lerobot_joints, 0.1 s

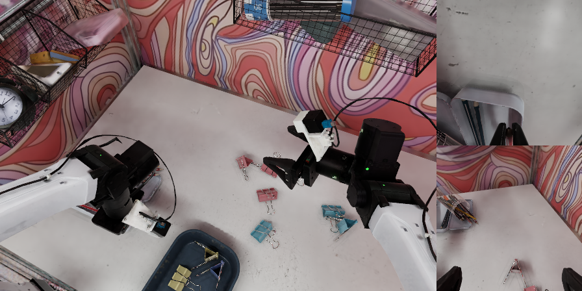R joints 18 120 95 -8 -55 -27, 476 -8 215, 22 92 -32, 97 -24 -2, 94. L joints -12 89 56 -63 -6 78, 227 273 70, -9 11 -99, -100 -3 8, 5. Camera 135 -10 722, 48 21 -85, 40 -92 0
{"right_j1.pos": 18.3, "right_j2.pos": 120.4, "right_j3.pos": 95.0, "right_j4.pos": -8.0, "right_j5.pos": -54.5, "right_j6.pos": -26.8, "right_grip.pos": 100, "left_j1.pos": -11.8, "left_j2.pos": 89.2, "left_j3.pos": 55.8, "left_j4.pos": -62.7, "left_j5.pos": -5.7, "left_j6.pos": 77.6, "left_grip.pos": 6}

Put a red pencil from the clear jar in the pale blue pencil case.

{"right_j1.pos": 18.3, "right_j2.pos": 120.4, "right_j3.pos": 95.0, "right_j4.pos": -8.0, "right_j5.pos": -54.5, "right_j6.pos": -26.8, "right_grip.pos": 100, "left_j1.pos": -12.7, "left_j2.pos": 90.1, "left_j3.pos": 54.4, "left_j4.pos": -59.5, "left_j5.pos": -9.5, "left_j6.pos": 77.5, "left_grip.pos": 0}
